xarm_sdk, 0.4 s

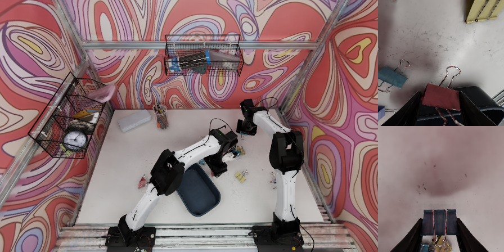R 504 -254 60, 29 -8 -95, -27 -96 0, 49. L 267 -60 68, -8 -3 -100, -89 -44 8, 58. Camera -124 63 884, 64 0 -77, -1 -100 0
right.set_servo_cartesian([504.3, -253.6, 60.1, -179.9, -17.3, -15.5])
right.set_gripper_position(444)
left.set_servo_cartesian([266.6, -60.3, 67.6, 175.4, 0.5, -63.6])
left.set_gripper_position(524)

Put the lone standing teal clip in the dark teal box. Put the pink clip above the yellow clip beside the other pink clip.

right.set_servo_cartesian([501.6, -246.2, 88.9, -179.5, -19.1, -16.3])
right.set_gripper_position(302)
left.set_servo_cartesian([259.5, -47.3, 105.9, 176.0, 0.7, -63.7])
left.set_gripper_position(302)
